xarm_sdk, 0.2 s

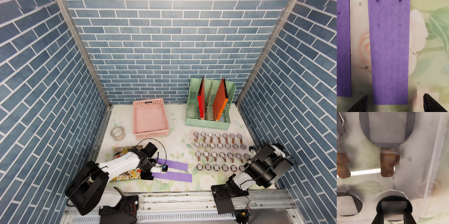R 92 -496 28, -1 -7 -100, -16 -98 7, 24. L 139 124 31, -7 -26 -96, -98 22 1, 65. Camera -139 68 891, 66 -8 -75, -11 -99 1
right.set_servo_cartesian([92.4, -496.2, 28.2, 176.1, 0.2, -9.3])
right.set_gripper_position(219)
left.set_servo_cartesian([139.2, 124.1, 31.4, 179.3, -15.3, -102.5])
left.set_gripper_position(604)

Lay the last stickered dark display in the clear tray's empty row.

right.set_servo_cartesian([93.6, -492.4, 22.8, 177.5, -0.1, -8.8])
right.set_gripper_position(174)
left.set_servo_cartesian([139.5, 124.2, 31.4, 179.3, -15.3, -102.5])
left.set_gripper_position(614)
